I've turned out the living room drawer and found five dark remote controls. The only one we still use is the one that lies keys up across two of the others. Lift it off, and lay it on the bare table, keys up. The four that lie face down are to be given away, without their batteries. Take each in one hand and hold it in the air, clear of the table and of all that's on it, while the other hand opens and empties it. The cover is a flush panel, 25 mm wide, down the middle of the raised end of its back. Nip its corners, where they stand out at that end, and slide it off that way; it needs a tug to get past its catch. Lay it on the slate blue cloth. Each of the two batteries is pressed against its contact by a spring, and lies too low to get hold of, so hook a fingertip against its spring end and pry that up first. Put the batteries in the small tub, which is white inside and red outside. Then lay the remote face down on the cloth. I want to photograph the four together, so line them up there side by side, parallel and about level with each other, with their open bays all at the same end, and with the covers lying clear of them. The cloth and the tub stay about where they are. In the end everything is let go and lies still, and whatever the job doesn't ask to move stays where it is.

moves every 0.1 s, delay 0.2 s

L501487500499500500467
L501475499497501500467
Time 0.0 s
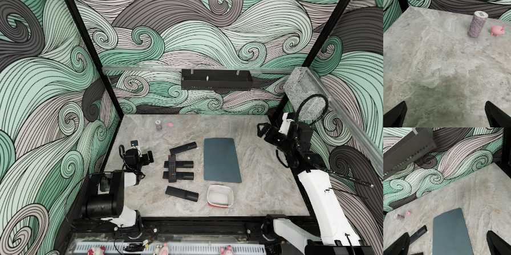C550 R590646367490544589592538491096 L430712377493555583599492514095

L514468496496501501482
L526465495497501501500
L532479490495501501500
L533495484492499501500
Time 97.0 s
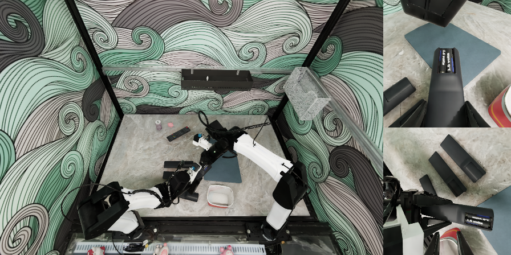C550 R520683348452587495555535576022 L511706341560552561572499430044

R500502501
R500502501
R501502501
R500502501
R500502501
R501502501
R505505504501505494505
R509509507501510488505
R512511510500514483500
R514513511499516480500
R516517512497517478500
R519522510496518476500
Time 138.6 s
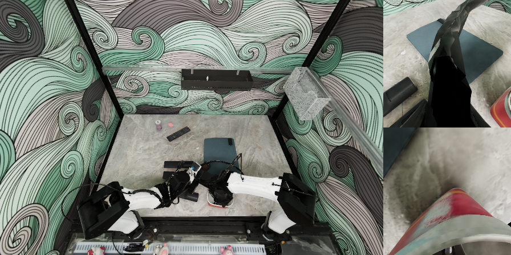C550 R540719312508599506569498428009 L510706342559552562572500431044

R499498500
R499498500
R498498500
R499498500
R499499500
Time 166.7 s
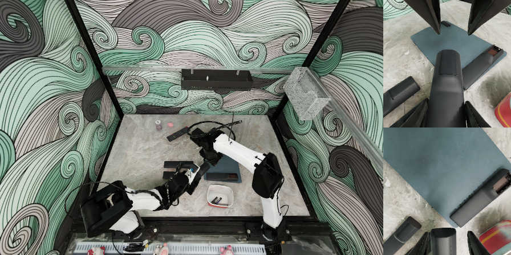C550 R532697355518597518576499435048 L510706342560547565574501432045

R501506502
R501506502 L499502499
R501506502 L498503499
R501504501 L498503500
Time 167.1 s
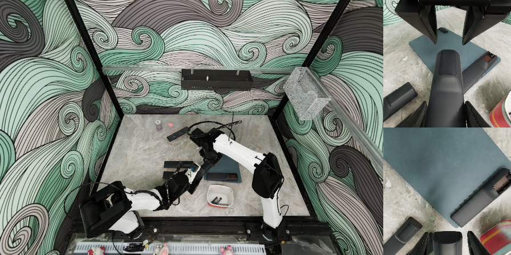C550 R532697355518597519575499434048 L511704342562545565573499431045

L498503500
L498503500
L498503500
L498503500
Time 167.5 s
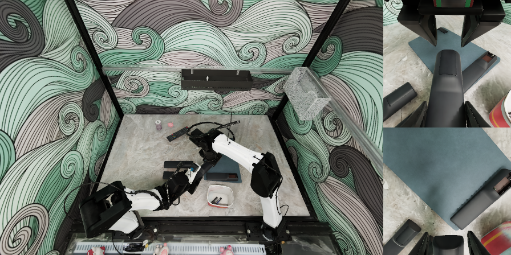C550 R532698355519596518575498434048 L511704342562545565573499431045

L498503499
R499503499500500500483 L498503499
R499505498500500500483 L499503499
R499505498500500500490 L498503499
R497505497 L498502499
R496504497 L498502500
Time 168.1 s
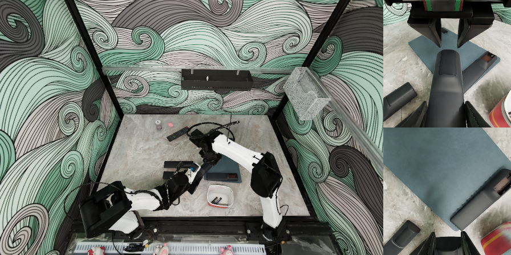C550 R532699355520596518575497434032 L511704342562545565573499431045

R495505496
R495505495
R496503497
R497501498
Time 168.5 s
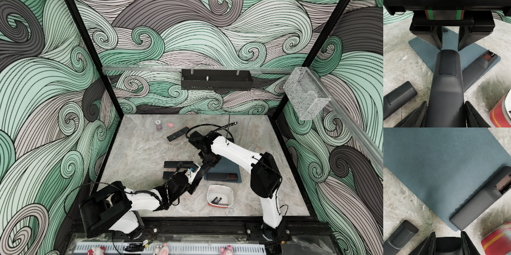C550 R531701354520596518575497434032 L511705342561545565573500431045

R498500499
R498500499
R498500498
R499500499
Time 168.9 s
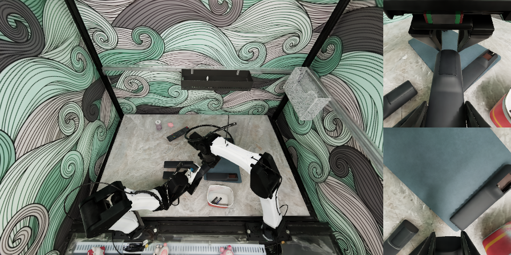C550 R531701354520596519575498434032 L511705341561546564572500431045

R499500499
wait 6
R499500499500500500495
R499500499500500500495
R499500498499500500492
R500500498499500500492
R500500498499500500492
R500500498499500500492
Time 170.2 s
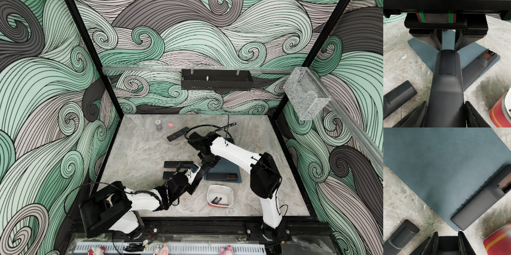C550 R530701354520596519575498434024 L511705341562546564572500431045

R500500498499500500495
R500500498499500500495
R500500498499500500506
hold
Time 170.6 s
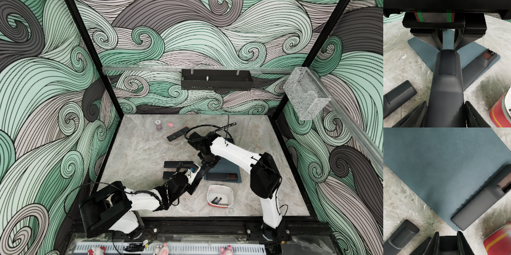C550 R530701354520596519575498434023 L511705341562546564572500431045

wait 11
R503497502
R506495505
R509492508
R512490511
R514489513
R515487515 L499503499
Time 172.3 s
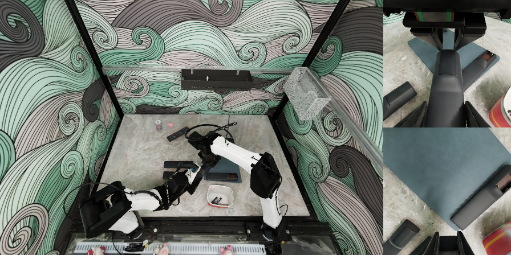C550 R531700354519596518575498433023 L511704342562545564572499431045

R516488516 L498505499
R517489517 L497506498
R518490518503500497500 L496508498498499503490
R520490519504501497500 L496509497498500503490
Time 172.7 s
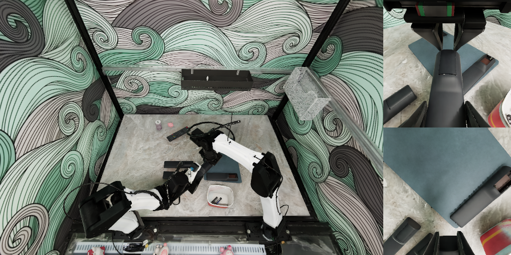C550 R532698355517597515575498434023 L512703342563543565572499431045

R520491519504501496500 L496510497497500504490
R520492518505501496500 L495511497497500504490
R520492518505502495500 L496511497497500504490
R520493518506502495500 L496511497497500504490
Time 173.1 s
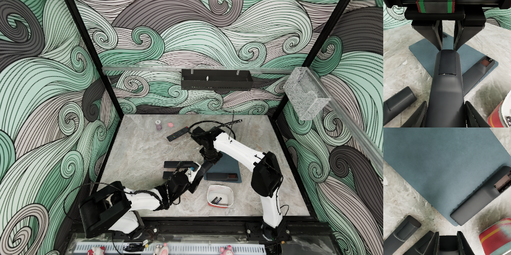C550 R532697355515598514576498435023 L512702342563542565572499431045

R520492518506502495500 L496511497497500504490
R520492518506502495500 L496511497497500504490
R518493518506502495500 L496510497497500504490
R509494512505501497500 L499503499
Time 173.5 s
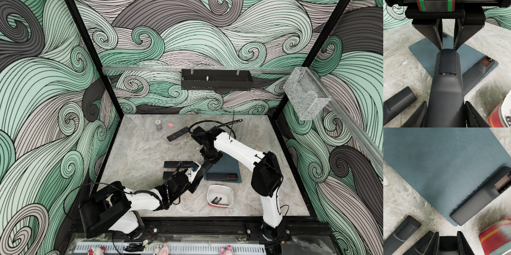C550 R534697357517598514575496434023 L511704342561545565573500431045

R495495506505499500500 L505492501502501496490
R491498502503498502500 L507488502503501494490
R491499500503498502500 L507488502503501494490
R492499501502499503500 L507488502503501494490
